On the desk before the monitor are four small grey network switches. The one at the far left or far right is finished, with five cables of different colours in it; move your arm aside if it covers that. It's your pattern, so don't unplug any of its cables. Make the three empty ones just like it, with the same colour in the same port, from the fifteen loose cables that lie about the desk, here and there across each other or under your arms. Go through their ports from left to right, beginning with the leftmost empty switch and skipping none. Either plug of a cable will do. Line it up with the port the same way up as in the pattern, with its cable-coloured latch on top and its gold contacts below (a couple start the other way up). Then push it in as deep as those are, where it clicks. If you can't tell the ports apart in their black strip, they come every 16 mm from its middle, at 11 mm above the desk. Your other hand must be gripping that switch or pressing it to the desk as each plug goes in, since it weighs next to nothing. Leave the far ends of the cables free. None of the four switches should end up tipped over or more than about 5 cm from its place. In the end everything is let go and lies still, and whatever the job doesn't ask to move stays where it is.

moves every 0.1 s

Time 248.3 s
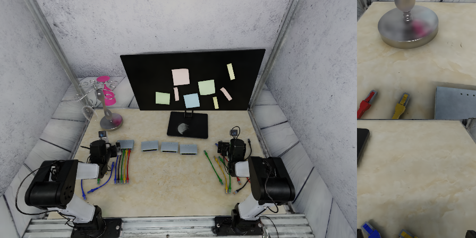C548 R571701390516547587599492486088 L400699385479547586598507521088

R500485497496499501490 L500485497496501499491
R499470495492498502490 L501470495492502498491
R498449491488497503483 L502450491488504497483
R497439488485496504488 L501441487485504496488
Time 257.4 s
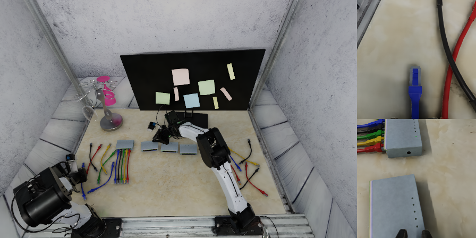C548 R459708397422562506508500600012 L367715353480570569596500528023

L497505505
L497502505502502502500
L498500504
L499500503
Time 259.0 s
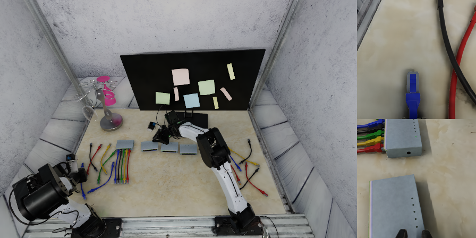C548 R459708397422562506508500600012 L366716354480568571597502526006

L500501499499499500495
L500501499499499500495
L502485498
L505468498
L511446498500500500495
L514433499500502499495
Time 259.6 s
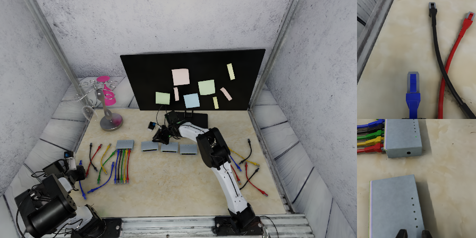C548 R459708397422562506508500600012 L367704354478565572597504526006

L523434495497502497495
L533442490494501495495
L543455486492501493495
L545462483492500493495
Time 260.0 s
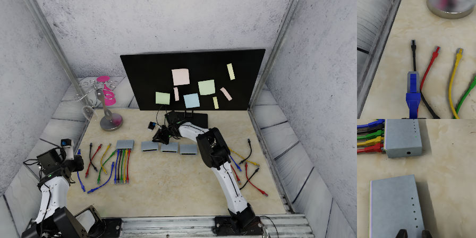C548 R459708397422562506508500600012 L377682355481564575598505521006

L542472482492498494495
L538477483493497496495
L536482484495496497495
L533482486496496498495
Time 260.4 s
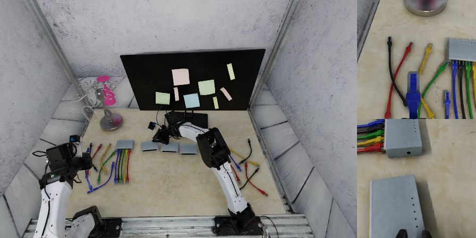C548 R459708397422562506508500600012 L392675352486568572599502517006

L533483487498495499495
L532483488499494500495
L532485488500493500495
L529487489500492500495
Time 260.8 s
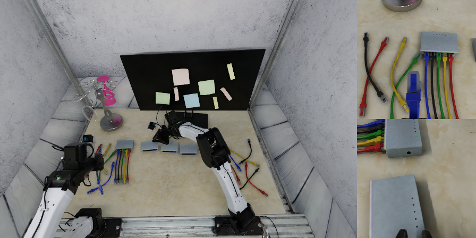C548 R459708397422562506508500600012 L407672350490570571599502512005

L528488490501491501495
L527489491502490501495
L526491492502490501495
L525493494502489501495
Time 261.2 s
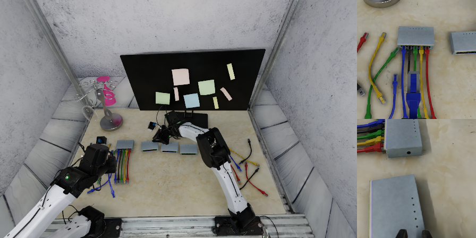C548 R459708397422562506508500600012 L422672347492571570600503509006

L525494496503489500495
L527493497504490500495
L527495499505490499495
L528496500506491499495
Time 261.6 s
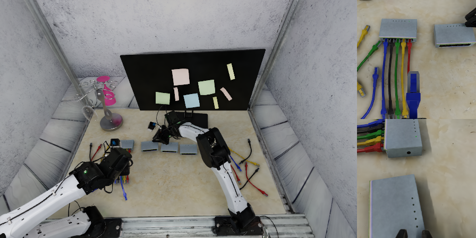C548 R459708397422562506508500600012 L433674345490572569599504510006

L528500502506492499495
L528503504506493499495
L526507509506493498495
L526511513506494497495
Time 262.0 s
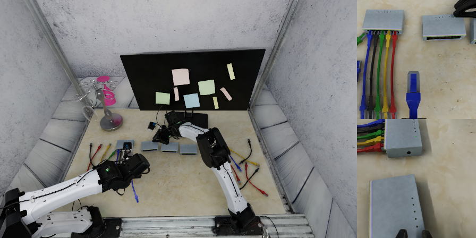C548 R459708397422562506508500600012 L445681344487573567599506512006

L520517517507495497495
L515523519507497497495
L507529520506498498495
L502532522505499499495
